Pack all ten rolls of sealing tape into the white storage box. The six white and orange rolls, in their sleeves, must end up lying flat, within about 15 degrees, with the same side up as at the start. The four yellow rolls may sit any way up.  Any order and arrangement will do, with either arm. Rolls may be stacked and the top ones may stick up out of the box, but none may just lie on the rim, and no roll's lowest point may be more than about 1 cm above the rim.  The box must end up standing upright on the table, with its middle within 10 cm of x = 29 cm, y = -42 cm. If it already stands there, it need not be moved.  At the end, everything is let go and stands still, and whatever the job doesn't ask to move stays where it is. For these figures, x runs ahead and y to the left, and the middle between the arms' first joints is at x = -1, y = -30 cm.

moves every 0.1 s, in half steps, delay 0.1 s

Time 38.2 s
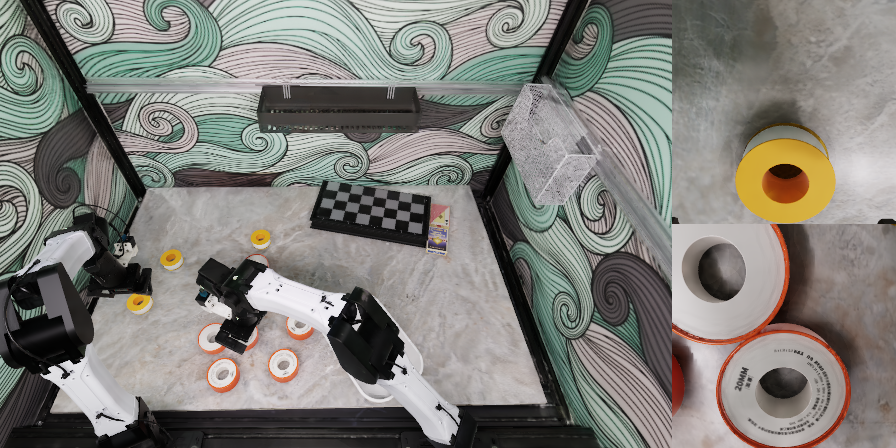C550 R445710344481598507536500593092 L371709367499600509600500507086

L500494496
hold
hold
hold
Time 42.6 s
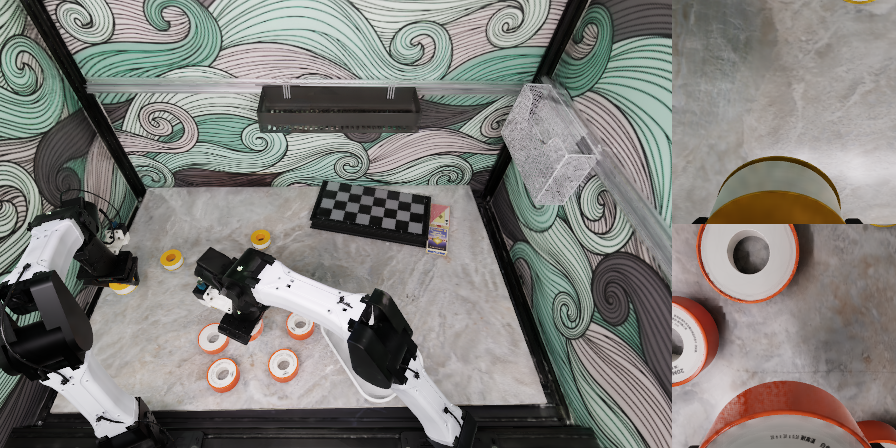C550 R449696340479597508535500594066 L372696367499599510600500507057

R502510502
R502510502
R500510502
R500510502
R500510502
R500510502
R500508502
R500508500
R520508503498502500490
R540508508498506500490
R567504513500512500490
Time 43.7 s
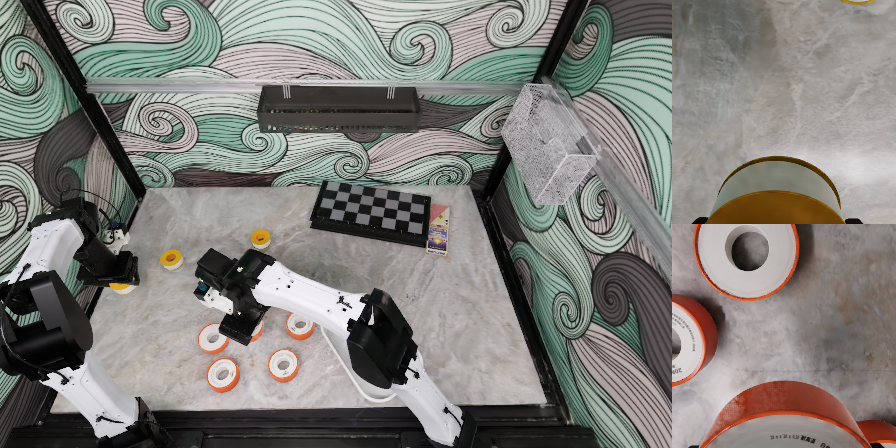C550 R452700340482598506536501593066 L372696367500599510600499507057

R575478520504514506490
R571458522507516512490
R569456522509516514490
R571468522507516512490
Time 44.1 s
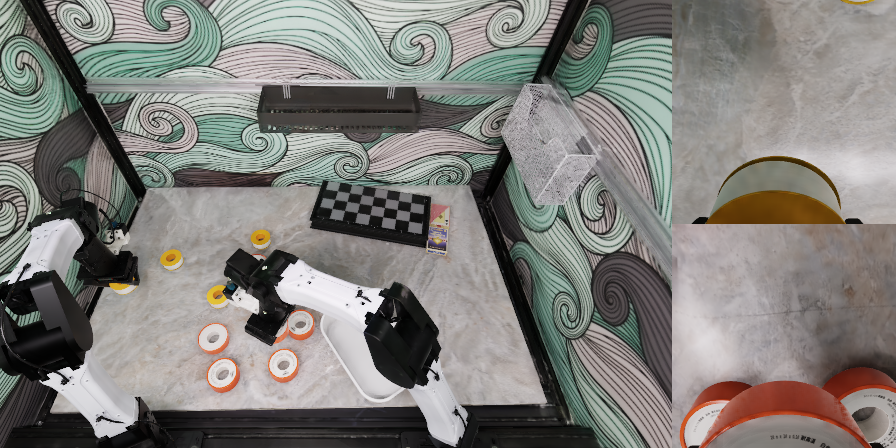C550 R465700343484598507544501590066 L372696367500599510600499507057

R575480518504516508490
R577484520504516506490
R575482518506516506490
R577480518506516506490
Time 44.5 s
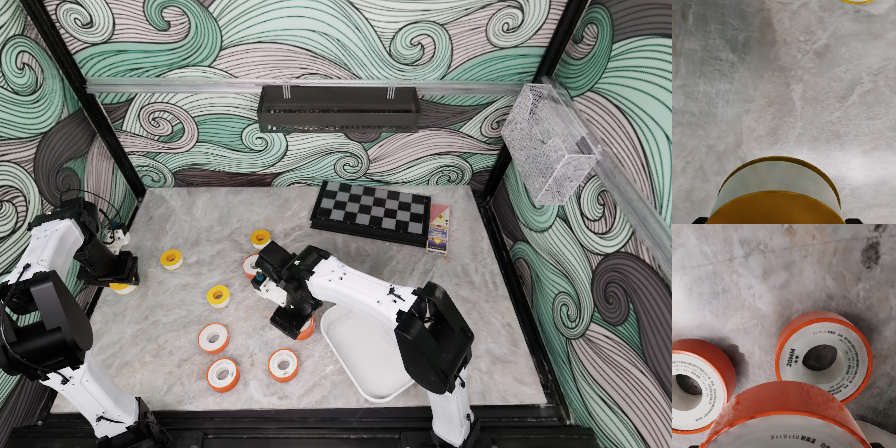C550 R478699345484598509552501586066 L372696367500599510600499507057

R577480518506514506490
R579482518506514506490
R581484516504514506490
R581490516504512504490
